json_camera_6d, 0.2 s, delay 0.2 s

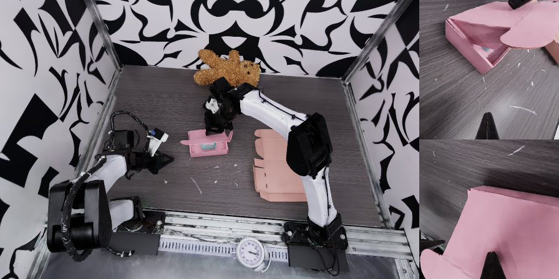R -6 -27 864, -48 47 74, 86 8 50, 0. L -145 74 846, 73 3 68, 64 32 -70, 0. Camera 840, 1 -49 -87
{"right": {"position": [-0.006, -0.027, 0.864], "rotation": [-0.174, -0.878, 0.446, 0.862, 0.084, 0.501], "gripper": 0.000}, "left": {"position": [-0.145, 0.074, 0.846], "rotation": [0.241, -0.945, -0.219, 0.636, 0.324, -0.700], "gripper": 0.000}}

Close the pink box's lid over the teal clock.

{"right": {"position": [0.005, -0.012, 0.901], "rotation": [-0.235, -0.904, 0.358, 0.849, -0.012, 0.528], "gripper": 0.000}, "left": {"position": [-0.146, 0.055, 0.839], "rotation": [0.516, -0.689, -0.509, 0.436, 0.723, -0.536], "gripper": 0.000}}
